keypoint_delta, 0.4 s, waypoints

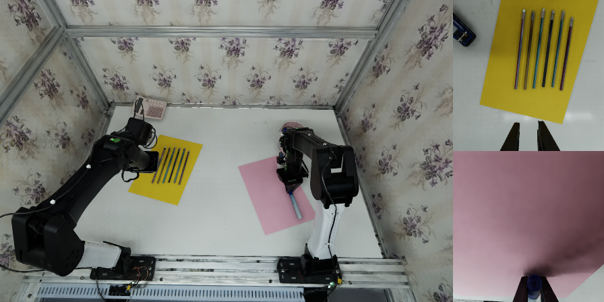R 251 849 403, 6 94 -34, 98 2 22, 11. L -261 714 426, 1 93 36, 100 0 -2, 15. Camera 868, 0 82 57, 100 -1 0

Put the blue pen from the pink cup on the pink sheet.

R500488502503507520494506517 L500500500504501499495500500
